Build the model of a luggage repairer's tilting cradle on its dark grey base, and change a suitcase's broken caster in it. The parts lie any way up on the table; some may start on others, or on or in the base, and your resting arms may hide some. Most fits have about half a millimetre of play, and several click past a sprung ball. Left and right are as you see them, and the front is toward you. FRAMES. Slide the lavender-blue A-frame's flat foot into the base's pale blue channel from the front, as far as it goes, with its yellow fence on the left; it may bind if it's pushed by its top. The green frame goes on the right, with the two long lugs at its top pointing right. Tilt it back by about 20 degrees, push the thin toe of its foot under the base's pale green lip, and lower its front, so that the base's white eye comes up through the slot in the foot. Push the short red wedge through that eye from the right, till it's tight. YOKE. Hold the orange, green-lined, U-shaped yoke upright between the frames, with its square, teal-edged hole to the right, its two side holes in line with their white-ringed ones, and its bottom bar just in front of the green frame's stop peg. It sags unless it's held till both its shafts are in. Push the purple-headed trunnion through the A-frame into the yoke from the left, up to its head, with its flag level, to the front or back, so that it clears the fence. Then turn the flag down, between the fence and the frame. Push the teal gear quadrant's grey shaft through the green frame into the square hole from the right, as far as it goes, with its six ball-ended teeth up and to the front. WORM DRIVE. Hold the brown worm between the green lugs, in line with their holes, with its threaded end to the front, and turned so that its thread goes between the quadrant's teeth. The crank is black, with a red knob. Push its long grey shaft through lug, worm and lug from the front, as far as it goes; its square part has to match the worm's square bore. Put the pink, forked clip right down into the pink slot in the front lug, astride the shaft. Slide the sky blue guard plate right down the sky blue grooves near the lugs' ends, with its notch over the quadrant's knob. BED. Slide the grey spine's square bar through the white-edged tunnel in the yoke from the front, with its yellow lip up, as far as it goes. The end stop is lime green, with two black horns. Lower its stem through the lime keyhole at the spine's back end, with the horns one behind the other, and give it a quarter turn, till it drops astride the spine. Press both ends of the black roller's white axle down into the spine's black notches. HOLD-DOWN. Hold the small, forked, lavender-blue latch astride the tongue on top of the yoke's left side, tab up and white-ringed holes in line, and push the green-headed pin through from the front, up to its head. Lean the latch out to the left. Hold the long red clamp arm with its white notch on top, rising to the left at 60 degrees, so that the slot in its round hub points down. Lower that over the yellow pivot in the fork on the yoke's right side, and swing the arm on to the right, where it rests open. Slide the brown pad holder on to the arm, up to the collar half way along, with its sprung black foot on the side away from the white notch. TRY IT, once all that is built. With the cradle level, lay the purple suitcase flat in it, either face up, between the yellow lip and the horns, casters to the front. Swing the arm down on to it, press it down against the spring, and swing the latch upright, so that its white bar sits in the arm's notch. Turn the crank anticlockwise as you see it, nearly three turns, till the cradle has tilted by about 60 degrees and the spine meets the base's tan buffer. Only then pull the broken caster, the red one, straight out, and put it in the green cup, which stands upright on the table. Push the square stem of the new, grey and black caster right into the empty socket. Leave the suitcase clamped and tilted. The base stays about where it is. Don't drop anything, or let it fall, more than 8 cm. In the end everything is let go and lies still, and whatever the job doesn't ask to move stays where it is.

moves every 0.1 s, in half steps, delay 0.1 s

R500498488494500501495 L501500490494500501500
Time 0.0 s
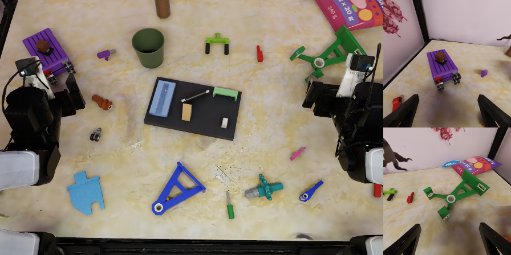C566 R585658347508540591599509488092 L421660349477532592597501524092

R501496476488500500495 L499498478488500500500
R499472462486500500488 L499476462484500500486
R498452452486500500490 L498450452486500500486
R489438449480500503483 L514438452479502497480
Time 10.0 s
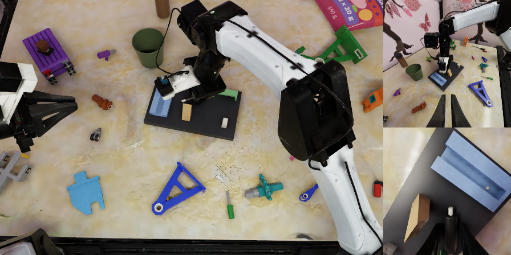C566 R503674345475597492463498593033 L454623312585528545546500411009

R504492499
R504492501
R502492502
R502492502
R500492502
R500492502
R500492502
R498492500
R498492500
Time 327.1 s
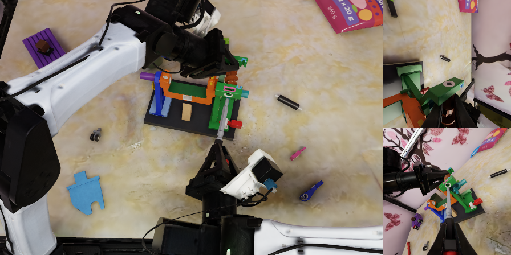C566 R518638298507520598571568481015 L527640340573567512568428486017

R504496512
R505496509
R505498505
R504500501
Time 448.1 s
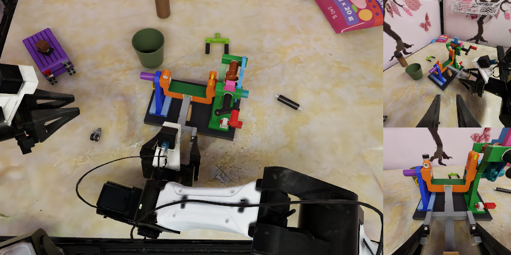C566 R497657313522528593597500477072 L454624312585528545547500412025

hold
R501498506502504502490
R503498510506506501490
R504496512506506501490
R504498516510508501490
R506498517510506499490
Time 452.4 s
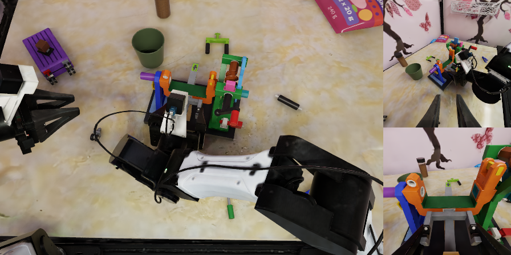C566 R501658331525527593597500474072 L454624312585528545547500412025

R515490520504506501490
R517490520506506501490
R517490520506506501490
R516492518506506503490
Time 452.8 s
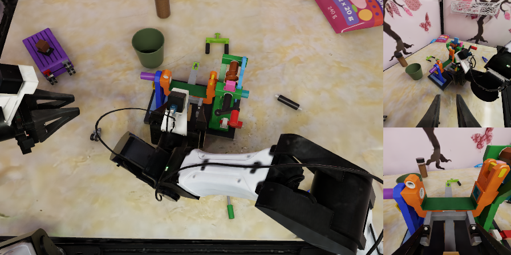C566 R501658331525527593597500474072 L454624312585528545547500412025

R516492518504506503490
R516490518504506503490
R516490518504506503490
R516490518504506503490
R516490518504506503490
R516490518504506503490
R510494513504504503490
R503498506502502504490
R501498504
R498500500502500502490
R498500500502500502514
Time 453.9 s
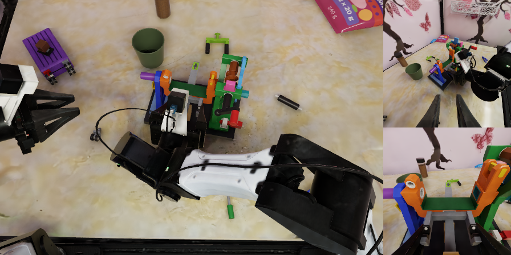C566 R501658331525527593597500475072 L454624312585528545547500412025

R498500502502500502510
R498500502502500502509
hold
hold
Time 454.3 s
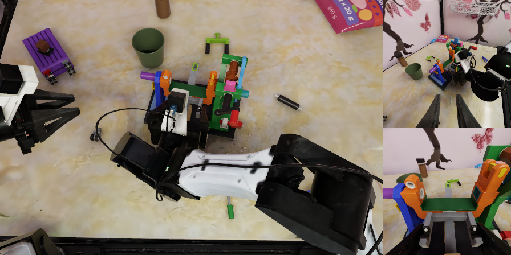C566 R501658331525527593597500475082 L454624312585528545547500412025

hold
hold
R502498484502502500500
R508500469500504498500
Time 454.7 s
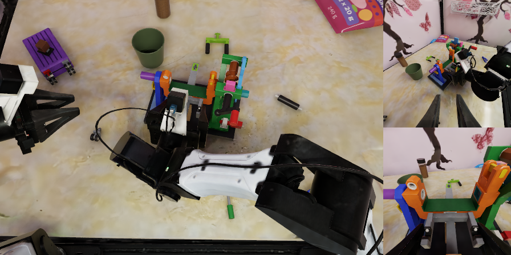C566 R501657331524526593597501475082 L454624312585528545547500412025

R510500464
R503492463
R496482468
R490474473506502501500
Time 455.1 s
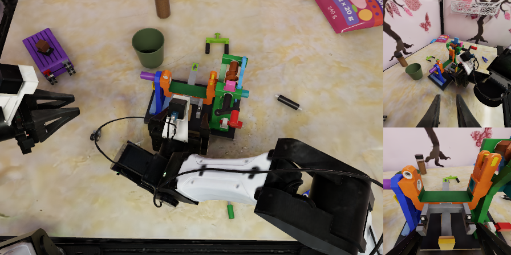C566 R501659327525528593597499474082 L454624312585528545547500412025

R491472477506502501500
R491474479506502501500
R490472481506502501500
R490472481506500503500
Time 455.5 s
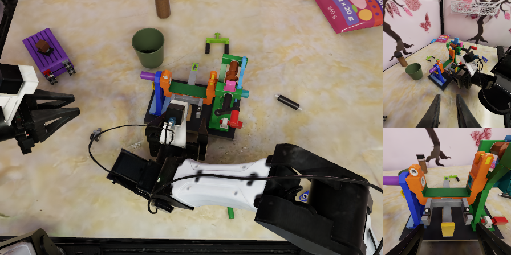C566 R500659324525529593597499474082 L454624312585528545547500412025

R492474483506500501500
R494478487506502501500
R497476490508502501500
R495476495508502501500
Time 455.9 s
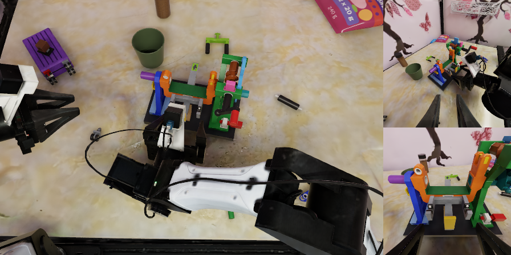C566 R499658323524529593597500475082 L454624312585528545547500412025

R495478495508502501500
R495478495506502501500
R495478495506502501500
R496482497
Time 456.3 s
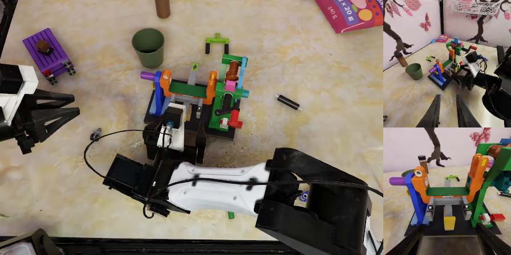C566 R499657322524528593597501474082 L454624312585528545547500412025

R500488498
R502494500
R502496500
hold
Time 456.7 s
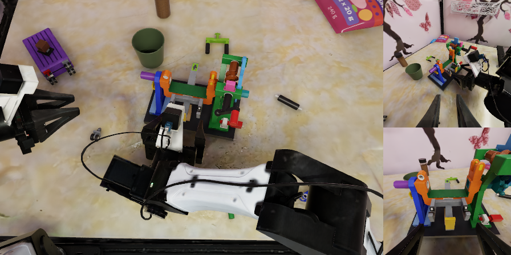C566 R499655322525526593596501474082 L454624312585528545547500412025

hold
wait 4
R498482500499498496500
R498468500497498492500
R496436501497498490494
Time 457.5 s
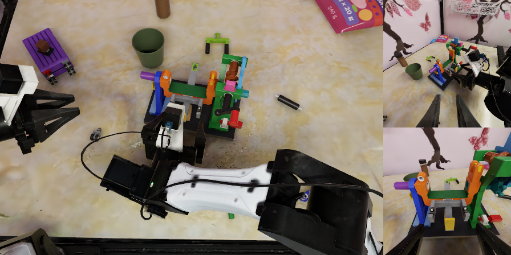C566 R499654322525526593596501474082 L454624312585528545547500412025

R494414503496500488494
R500394502495500489492
R510384501492500487495
R524388513482498486491
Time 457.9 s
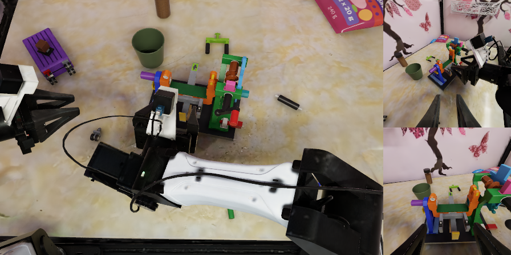C566 R496639323525526593597502474073 L454624312585528545547500412025

R532398528472496487493
R536436564456496489492
R539474598443496493500
R537518618437492496495
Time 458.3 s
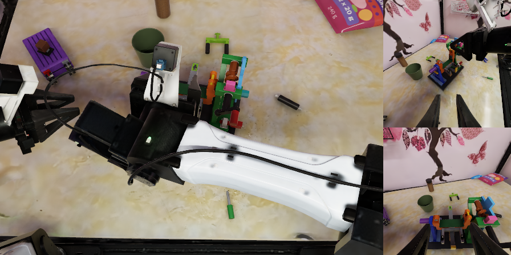C566 R499617329524534591596504473062 L454624312585528545547500412025

R530554623435486496500
R525584620437476496495
R521588618439470500500
R529570615448466507495
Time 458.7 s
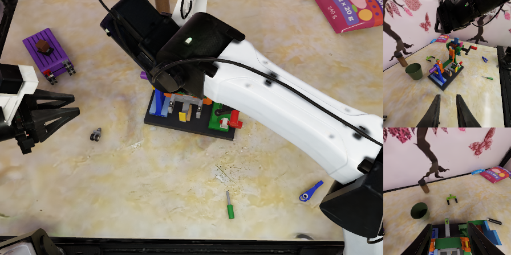C566 R509614351522554581596503472056 L454624312585528545547500412025

R531546617460464515500
R541538612468460516495
R547540611476460517500
R542576604475464513493
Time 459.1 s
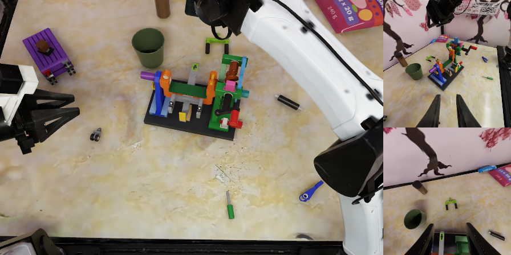C566 R520614370510567574598507480050 L454624312585528545547500412025

R531606601477468511495
R502642580476476505493
R484664563478482501500
R475672540478486499494
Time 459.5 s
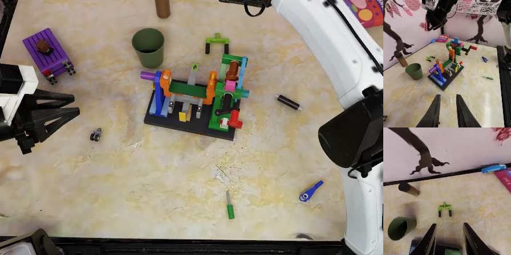C566 R531625383504574567599508485042 L454624312585528545547500412025

R475678523477488497500
R483672512477490497495
R487666508479492497500
R490646503482494498500
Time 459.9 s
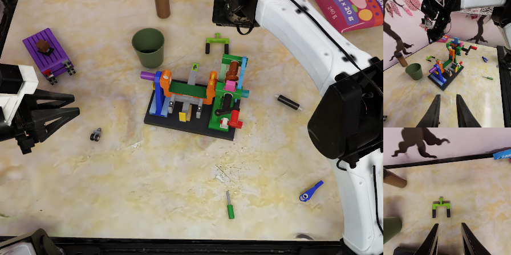C566 R530646385506581558599502487035 L454624312585528545547500412025

R492632501484494500500
R494612499486494500500
R494600497488494502500
R492580499490494501500
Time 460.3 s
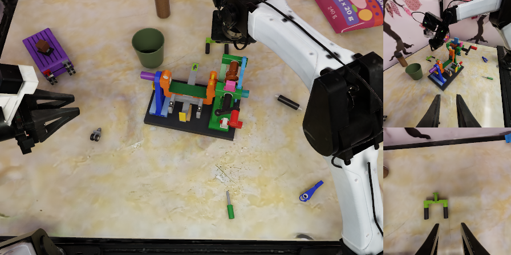C566 R531659384508585553599498487034 L454624312585528545547500412025

R492568501492494503500
R490558503492494503500
R492556501492494503500
R492556499492494503500
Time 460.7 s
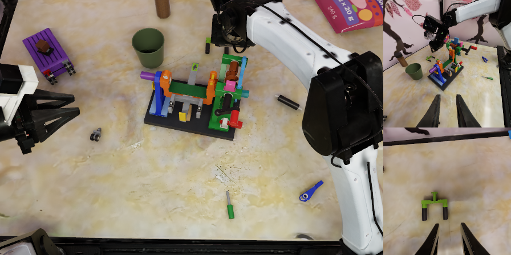C566 R531661384508585552599498487034 L454624312585528545547500412025

R492556499492494503500
R494552499492494501500
R496536499494496501500
R498514500
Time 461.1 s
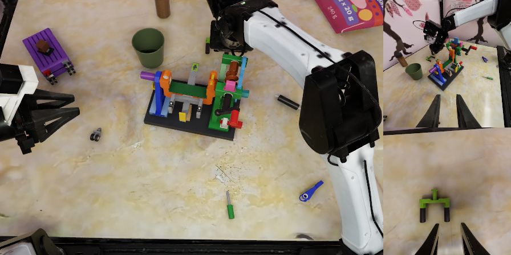C566 R529668383507586550599498490034 L454624312585528545547500412025

hold
R498492502
R500492500
R502494500
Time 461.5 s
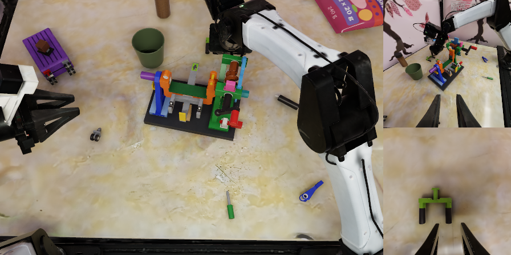C566 R529670383506587549600499491034 L454624312585528545547500412025

R502494500
R502494500
R502494500
R502494500
R502494500
R502494500
R502494500
R500494500
R500494500
R500494500
R502494500
R502496500
R499506510
R496514519
R495520525502500502500
R495528525
R500544516
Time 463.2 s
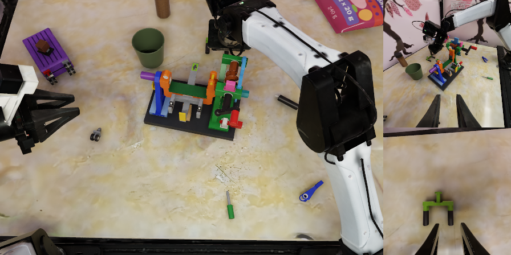C566 R528668385505586551600500491034 L454624312585528545547500412025

R502548518
R503544520
R503538524
R501536526
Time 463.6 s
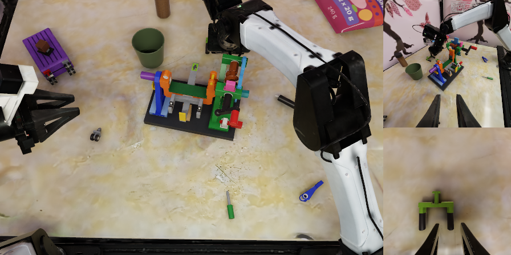C566 R528672385506587550600499491034 L454624312585528545547500412025

R501534524
R501530520
R500526516
R500524516
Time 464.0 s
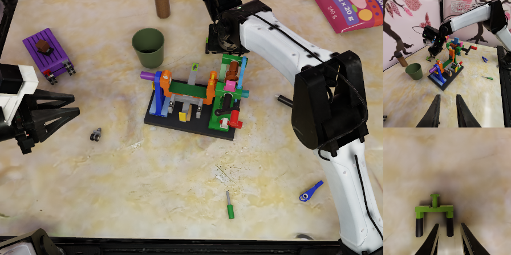C566 R529673387506586550600499490034 L454624312585528545547500412025

R500522514
R500524514
R499522510
R499514506
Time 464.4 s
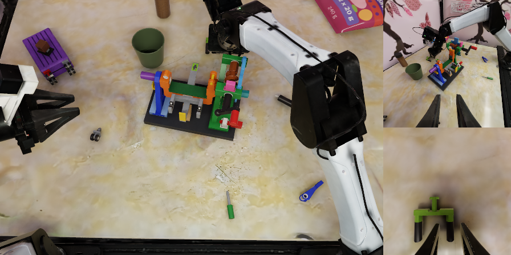C566 R529675388506586550600499490034 L454624312585528545547500412025

R497504504
R494494503
R496494502
hold
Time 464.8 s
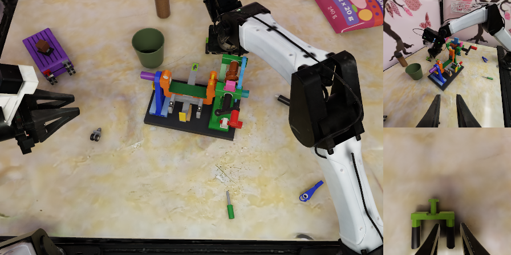C566 R529676389505586550600500491034 L454624312585528545547500412025

hold
R500500498498500498465
R500500498498500498465
R501502496498500498487
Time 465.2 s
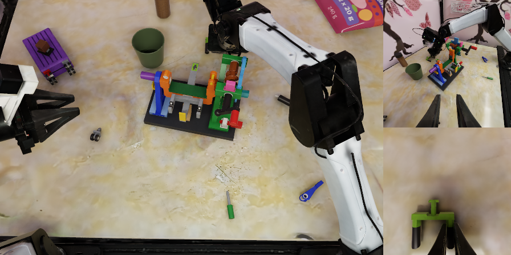C566 R528676390505586551600500491012 L454624312585528545547500412025

R503510492496500499490
R503510490496500499490
R503510492496500499490
R506494485494500497490
R508476481491500495490
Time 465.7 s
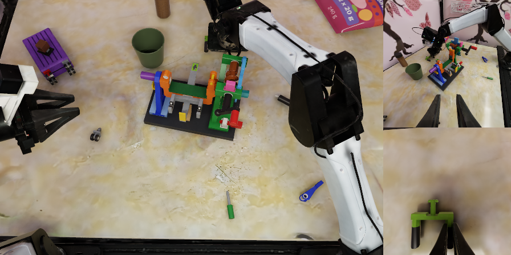C566 R528675389505586551600500491011 L454624312585528545547500412025

R503450490496500499490
R497424504502500502490
R495432511506500503490
R497456506
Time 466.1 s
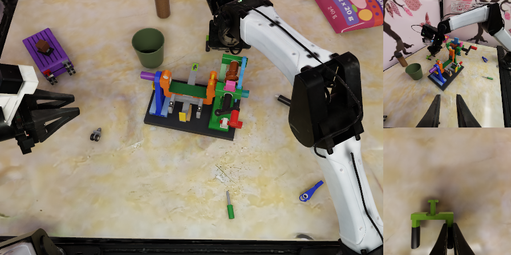C566 R529670388506587549600499491011 L454624312585528545547500412025

R502484498
R502488498
R500486500
R500486502
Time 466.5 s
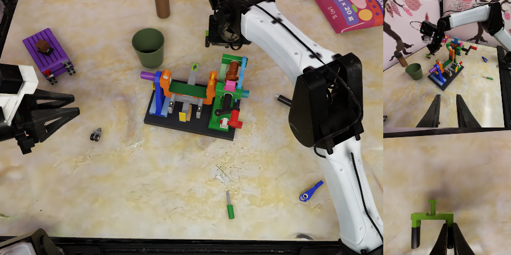C566 R529668389506587549600499491011 L454624312585528545547500412025

R498484502
R498486502
R498486502
R498486502
R498486502
R498486502
R498486502
R498486502
R498486502
R498488502
R498488502
R500490502
R500496502
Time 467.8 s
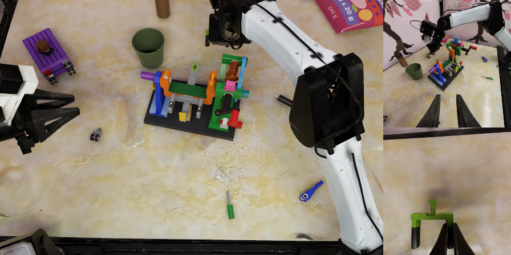C566 R529667389505587549600499491011 L454624312585528545547500412025

hold
hold
hold
R497484506504500501490 L502508516514504514500
R495466511509500505490 L502518530528508527500
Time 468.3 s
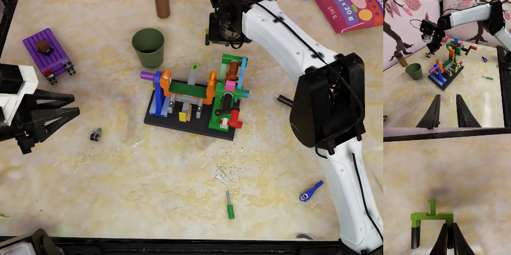C566 R529666389505587550600499491011 L454624312585528545547501412025

R490430519517500508490 L505530554546512543500
R489398526526500513490 L507540572557514553500
R488362530534500516490 L516542591572514561500
R486340532541500519490 L521540604583514566500
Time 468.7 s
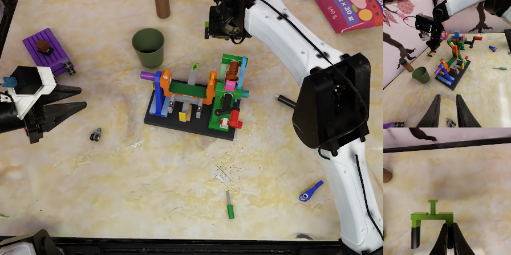C566 R528658390503584555600503491011 L456628318583533545538525411025

R489336528543502519490 L532524611593512565504
R491340525541502519490 L539508616601508562500
R494346519539502517490 L549484611606504557500
R496350515539502517490 L556466608611500550500
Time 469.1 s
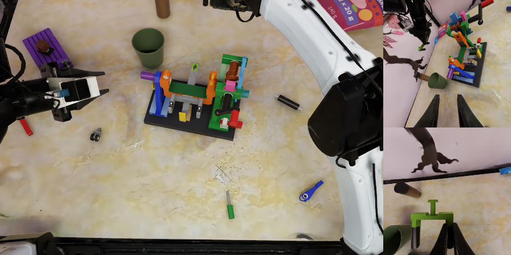C566 R527633392495572570599514493011 L463633332578538550515565426028

R499350504539502517490 L565442597616496542500
R501346496539502519490 L572424586617492533500
R501352476535508518490 L577404563620488521505
R498366456528512517490 L580386544621484513505
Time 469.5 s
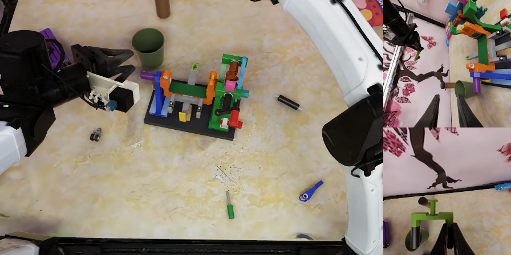C566 R527610391490558581597523496011 L476629343575525561496594466029

R488408425514518512490 L573382519609482502500
R469448401501522510490 L565380502600482493500
R458492380488524504490 L547394488583482487500
R459520372482528498490 L534410482569482485500
